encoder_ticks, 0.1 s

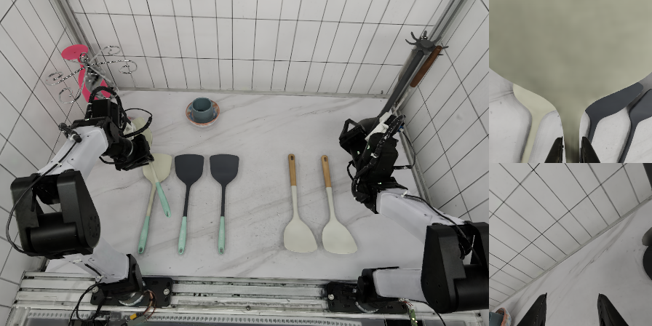R joints 6 77 34 33 6 41, 417 -280 206, 98 -1 -20, -13 -77 -63, 38. L joints 10 92 66 -48 21 -15, 344 308 113, 31 -30 -90, 31 -87 39, 13. Camera -126 30 850, 54 -1 -84, 2 -100 2
2114,2929,2430,2421,2113,2517,38,2159,3092,2803,1497,2281,1875,13

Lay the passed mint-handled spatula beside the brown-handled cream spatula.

2114,2929,2430,2421,2113,2517,39,2198,3109,2819,1412,2242,1987,0
